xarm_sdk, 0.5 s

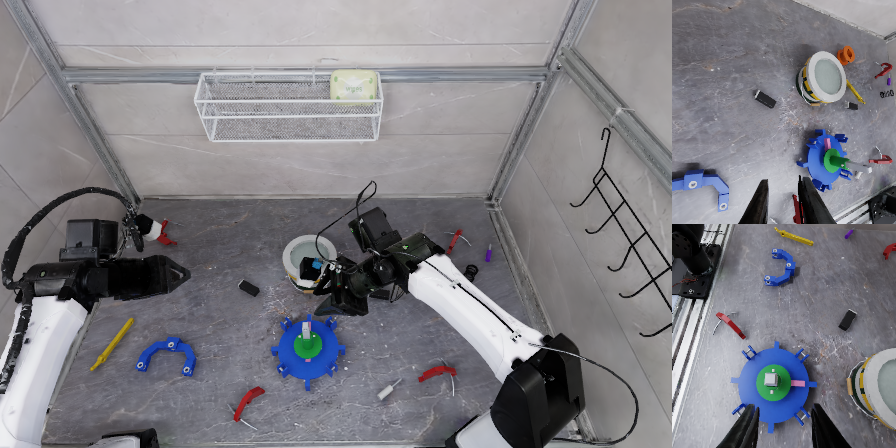R 251 -30 223, 0 71 -70, 100 4 4, 38. L 297 250 246, 52 -43 -74, -9 -89 45, 20. Camera -120 -51 885, 65 -1 -76, -2 -100 0
right.set_servo_cartesian([250.7, -30.3, 222.8, 176.7, -45.4, 94.8])
right.set_gripper_position(357)
left.set_servo_cartesian([297.0, 250.3, 246.5, 148.5, -30.1, 11.5])
left.set_gripper_position(186)

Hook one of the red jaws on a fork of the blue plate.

right.set_servo_cartesian([215.8, 30.2, 179.6, 177.3, -33.5, 116.3])
right.set_gripper_position(314)
left.set_servo_cartesian([297.3, 250.3, 246.5, 148.5, -30.1, 11.5])
left.set_gripper_position(184)
